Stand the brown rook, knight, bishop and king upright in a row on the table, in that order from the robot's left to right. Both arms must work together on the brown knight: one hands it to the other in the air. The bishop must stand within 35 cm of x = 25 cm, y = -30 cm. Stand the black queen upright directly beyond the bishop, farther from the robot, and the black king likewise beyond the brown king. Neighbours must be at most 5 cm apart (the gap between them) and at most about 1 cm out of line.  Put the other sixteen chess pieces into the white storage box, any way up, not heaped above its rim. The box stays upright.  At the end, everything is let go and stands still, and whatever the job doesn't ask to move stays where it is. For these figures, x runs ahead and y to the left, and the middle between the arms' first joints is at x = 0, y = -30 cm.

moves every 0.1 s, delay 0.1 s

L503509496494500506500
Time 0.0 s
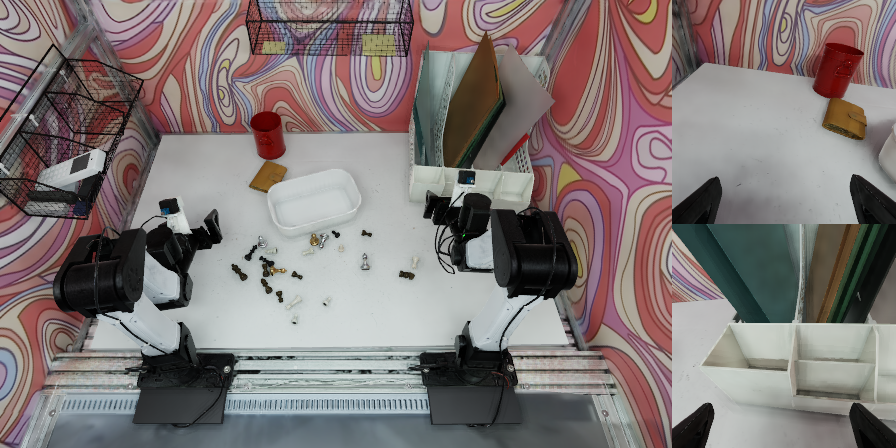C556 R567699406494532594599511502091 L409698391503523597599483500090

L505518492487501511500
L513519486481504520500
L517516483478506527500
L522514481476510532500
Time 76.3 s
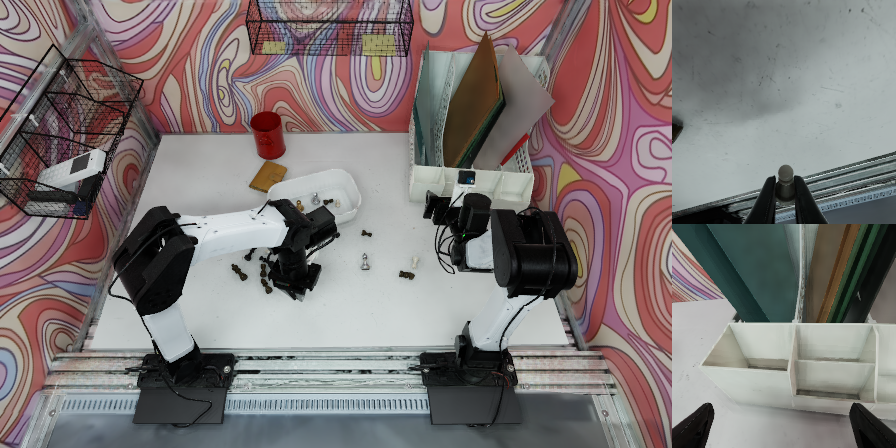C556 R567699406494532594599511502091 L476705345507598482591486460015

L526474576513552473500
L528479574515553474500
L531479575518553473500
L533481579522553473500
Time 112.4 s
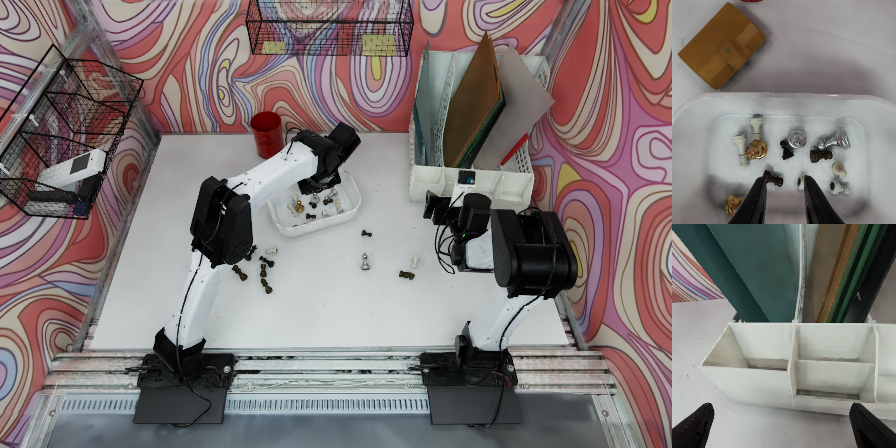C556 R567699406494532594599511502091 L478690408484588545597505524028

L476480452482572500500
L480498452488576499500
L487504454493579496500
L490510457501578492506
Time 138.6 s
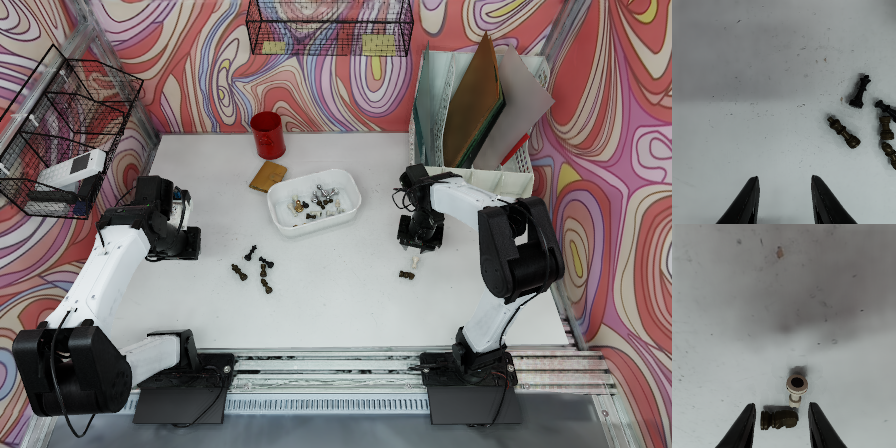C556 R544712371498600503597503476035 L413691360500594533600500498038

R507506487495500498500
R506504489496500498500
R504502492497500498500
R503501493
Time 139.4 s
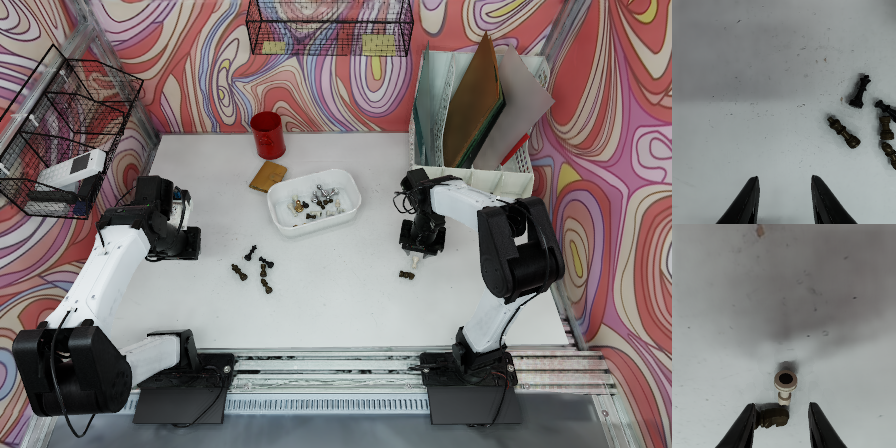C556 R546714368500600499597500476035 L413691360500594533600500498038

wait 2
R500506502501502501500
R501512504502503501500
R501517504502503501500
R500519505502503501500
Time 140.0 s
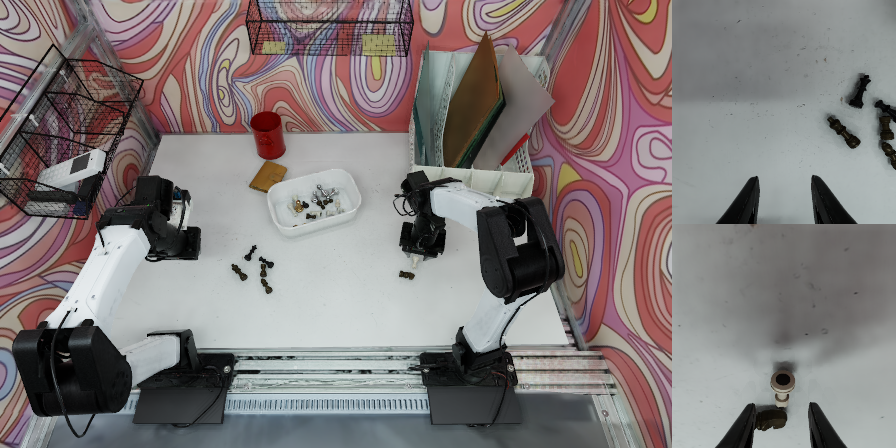C556 R546716367500600499597500475035 L413691360500594533600500498038

R499517506
R499514506
R499510506501502501500
R499509505
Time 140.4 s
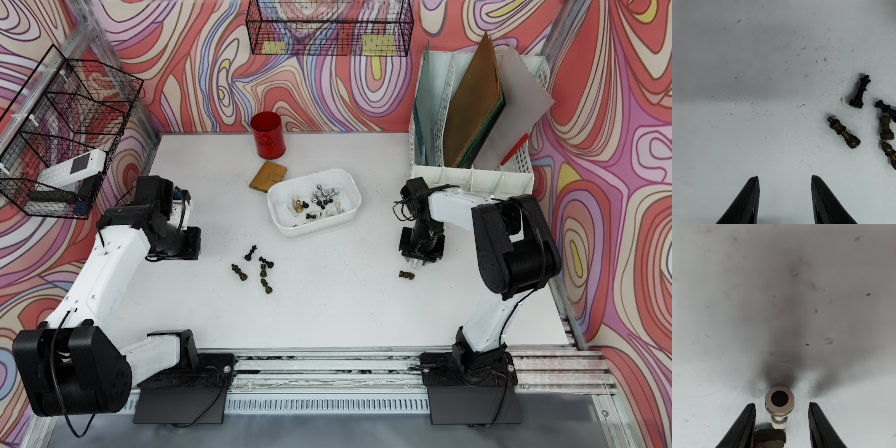C556 R546720367500600499597500474035 L413691360500594533600500498038

R499508504
R499506504
R499504504
R499504504
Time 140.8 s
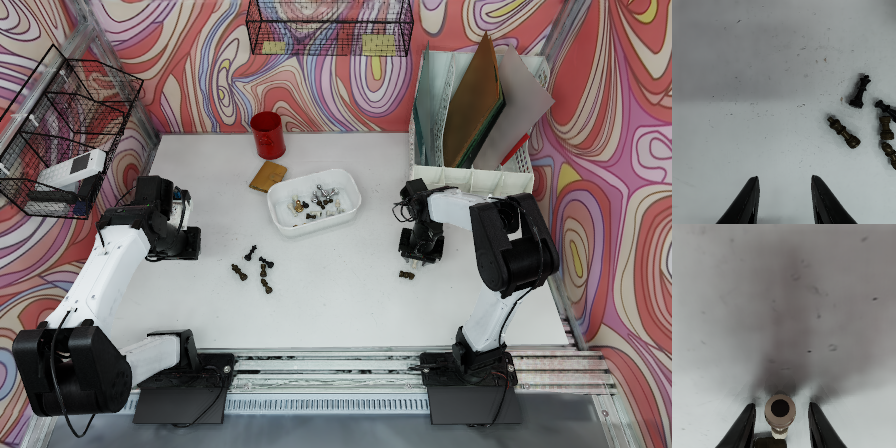C556 R546721367500600499597500474035 L413691360500594533600500498038

R499503504
R500503503
R500503503
R499501502
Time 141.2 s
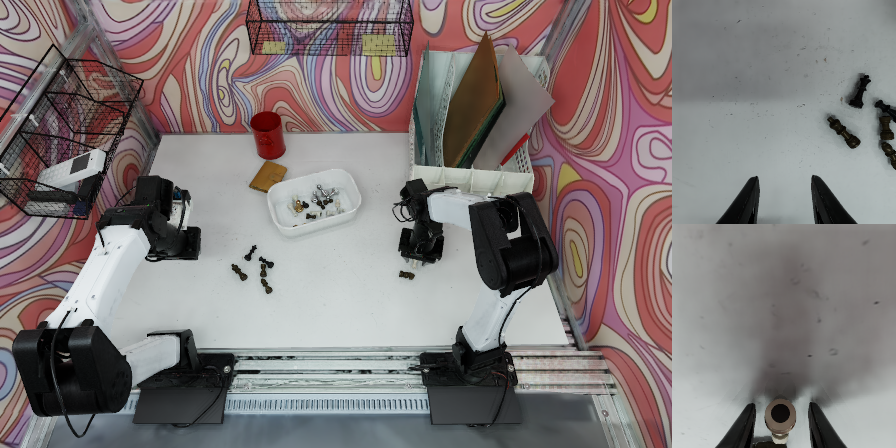C556 R547722367500600499596500473035 L413691360500594533600500498038

R499501502
hold
R499501500500500500476
R499500500500500500476
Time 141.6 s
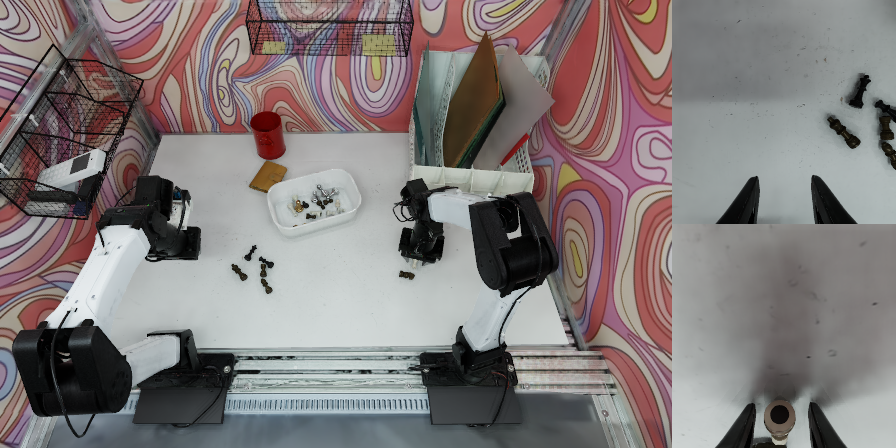C556 R547722367500600499596500473024 L413691360500594533600500498038

R500500498499499500487
R501500495498499499494
R501487494497499499494
R501474494497499499494
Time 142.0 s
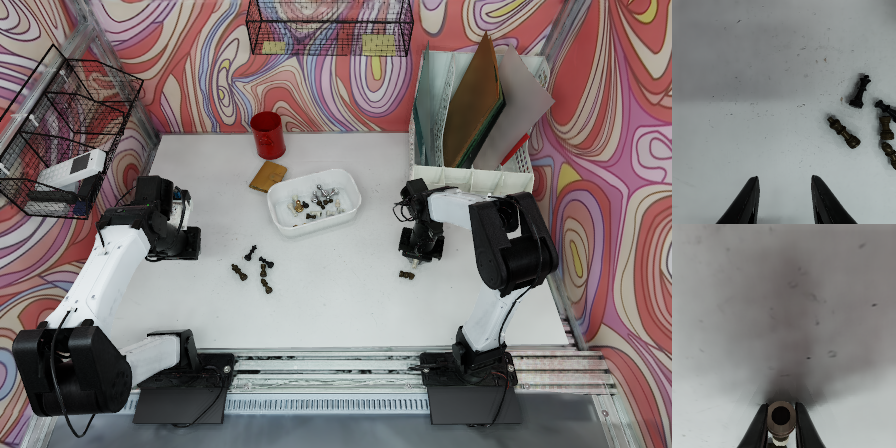C556 R547722367500600499596500473017 L413691360500594533600500498038

R493459502500498500504
R484446513506496502500
R463444530514492504500
R445448539519487505500
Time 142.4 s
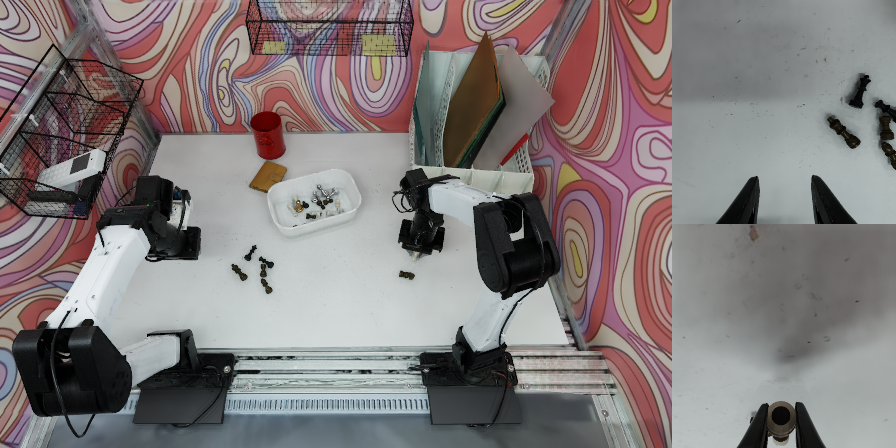C556 R543711372499600502597502475017 L413691360500594533600500498038

R432455545522484504500
R430462548523484503500
R430468551523484502500
R430469554525485501500
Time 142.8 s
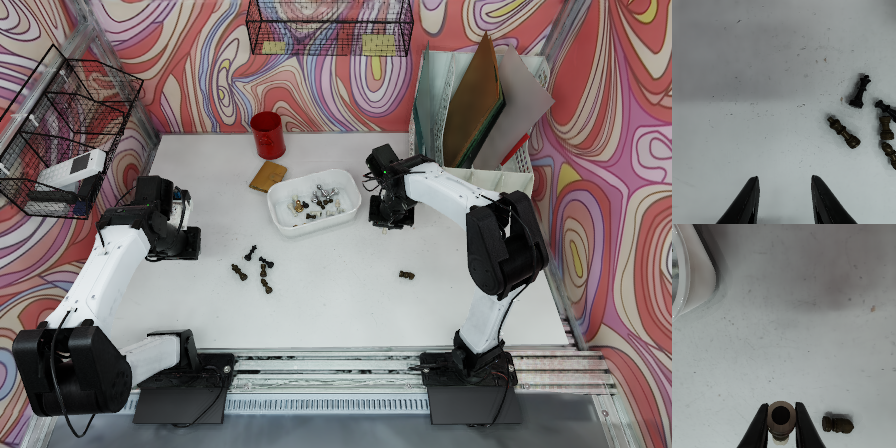C556 R520700385492597521599510494017 L413691360500594533600500498038

R428467557527484501500
R426466558529483500500
R424469559530483500500
R422472560531484499500
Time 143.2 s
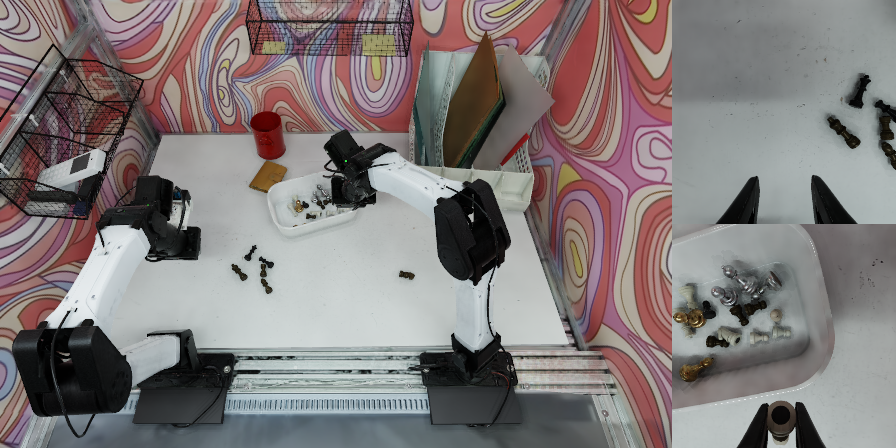C556 R497695401486590541599510513017 L413691360500594533600500498038

R426484557531486500500
R429494554530487500500
R449518539523491500500
R463534529518494501500
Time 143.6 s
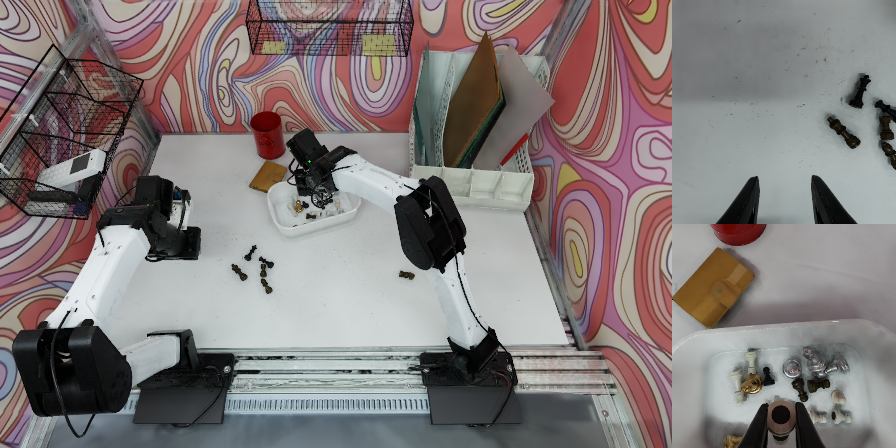C556 R476700415480580557596504528017 L413691360500594533600500498038

R482535516512497501500
R492532509507498500500
R493512506506499501500
R491496508507499502500
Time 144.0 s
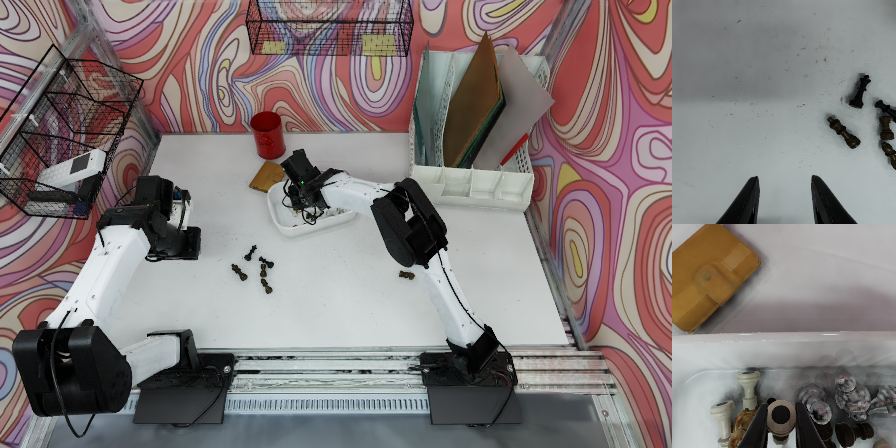C556 R474715417481579559595501530017 L413691360500594533600500498038

R492488507507499502500
R493489506506499501500
R494490504505499500500
R495491503505499500500
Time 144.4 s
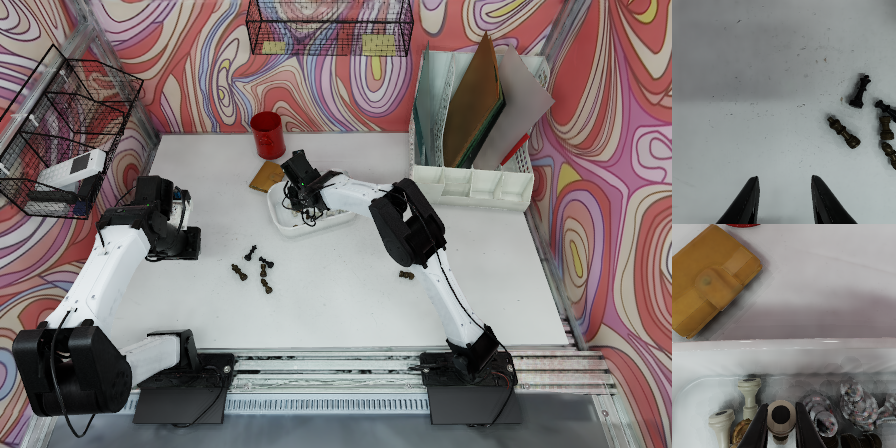C556 R474714418480577561595501530017 L413691360500594533600500498038

R495492503504499500500
R496493502503499501500
R498495501
R499496501
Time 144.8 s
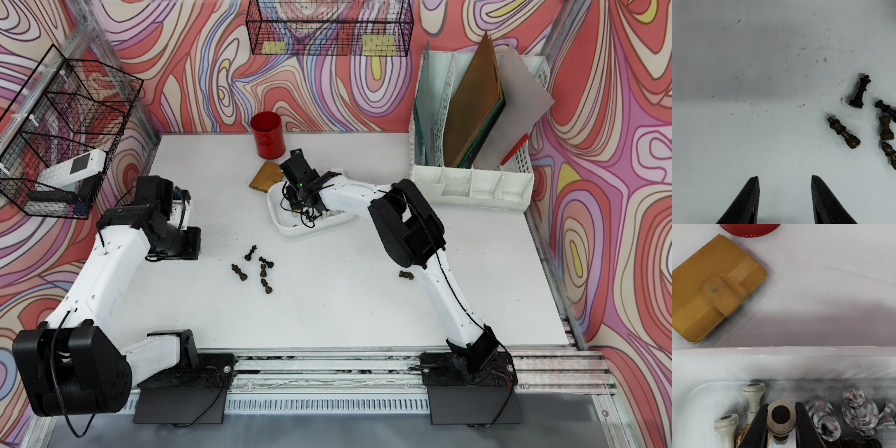C556 R472713418479575563595500531017 L413691360500594533600500498038

R500497500
R500498500
R500498500
R500498500
R500498500
R500498500
R500498500
R500498500
R500498500
R500498500
R500498500
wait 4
R501499499499500499515
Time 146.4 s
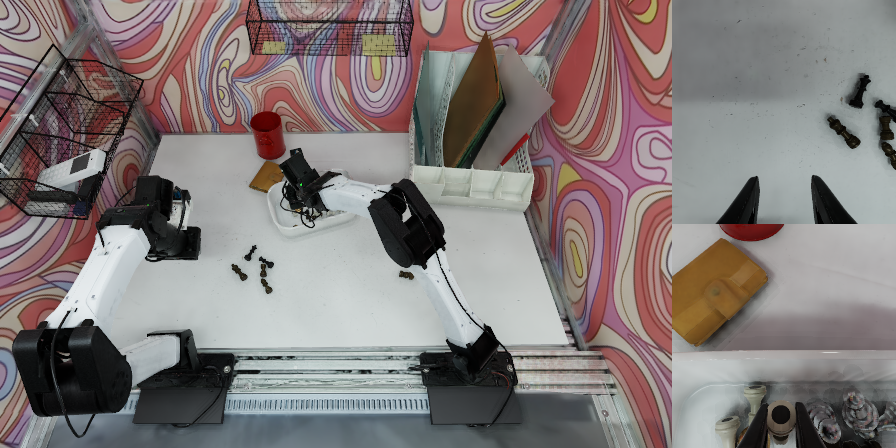C556 R472713419479575563595500531017 L413691360500594533600500498038

R502501498499500499515
R504488496498499498510
R505475495497499497500
R512455488495496493500
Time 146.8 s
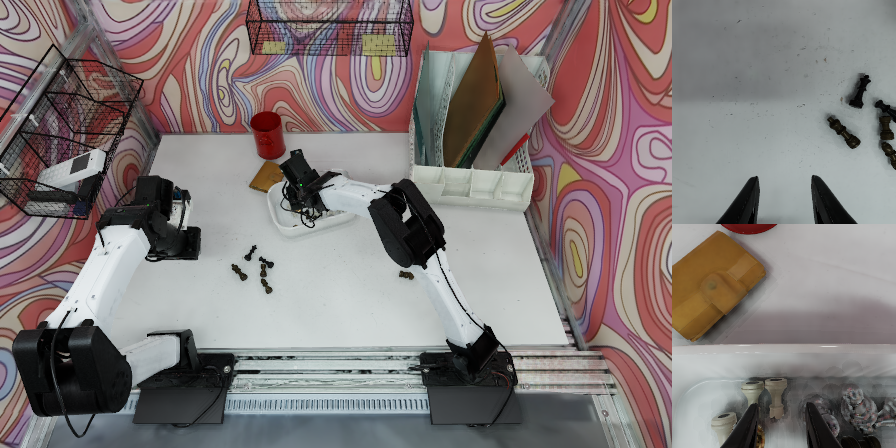C556 R474713417482577561595498531031 L413691360500594533600500498038

R516437484495494490500
R535442466490487481500
R554458450484481473500
R570485435477476466500
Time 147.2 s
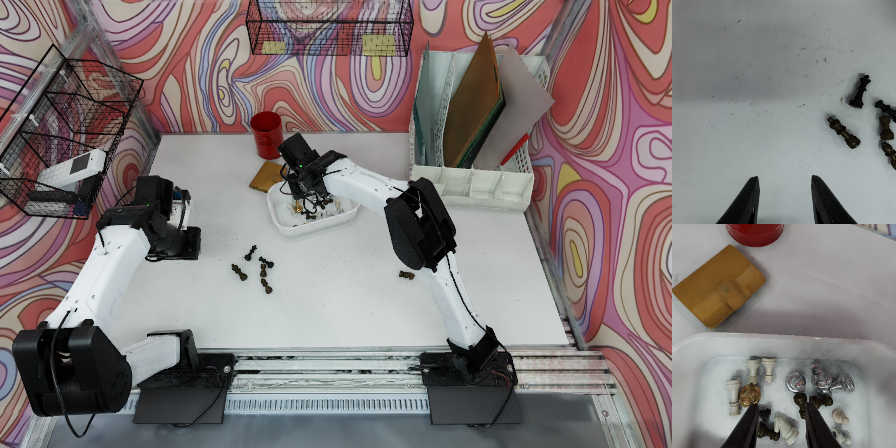C556 R480693411485582555591489540031 L413691360500594533600500498038

R578505428472473463500
R583520425468471463500
R583523424466470464500
R580521425466469468505
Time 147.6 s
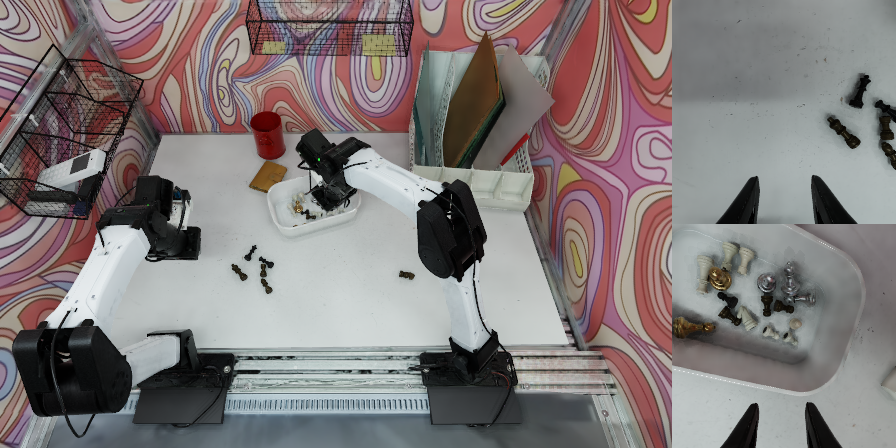C556 R502693391504595532572475565031 L413691360500594533600500498038

R578517426465469471505
R576517428465470475500
R573518431464471478500
R561526442469477483500
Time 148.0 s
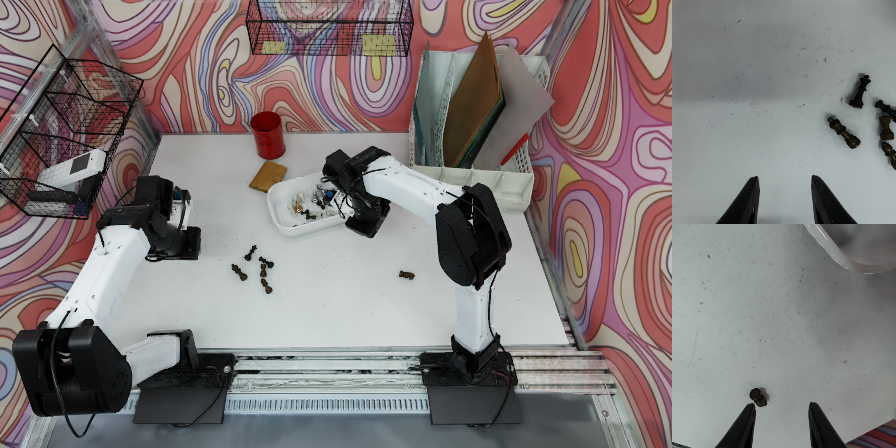C556 R524699371524597506545483588035 L413691360500594533600500498038

R547532454475482488500
R530534469482489492500
R517534480488494495500
R507522491493497498500
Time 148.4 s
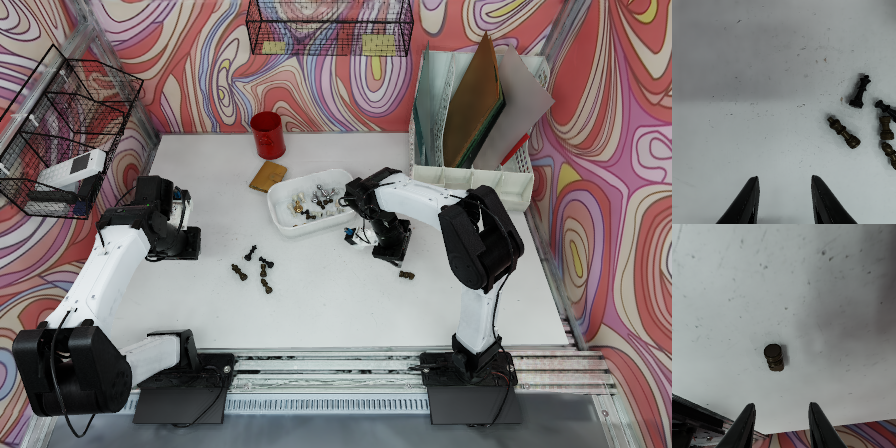C556 R535708361534594492532497595035 L413691360500594533600500498038

R505516493494499498500
R505511493494499497500
R507509491494499497500
R508509490493499496500
